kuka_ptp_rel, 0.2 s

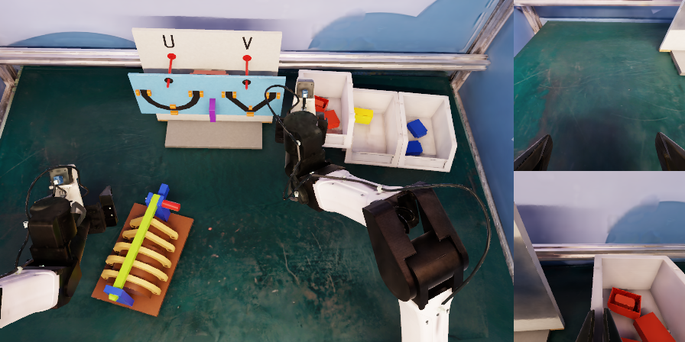R joints 25 123 74 35 30 5, 557 -134 131, 96 -11 -24, -10 -99 5, 7. L joints 0 89 22 40 -6 -3, 376 319 65, 88 11 -47, 11 -99 -2, 97. Camera -2 -3 859, 48 -4 -88, -2 -100 3

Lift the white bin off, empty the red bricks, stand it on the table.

R: PTP_REL {A1 -0.05, A2 -0.21, A3 -0.05, A4 0.00, A5 -0.02, A6 -0.11}
R: GRIP(0.0)
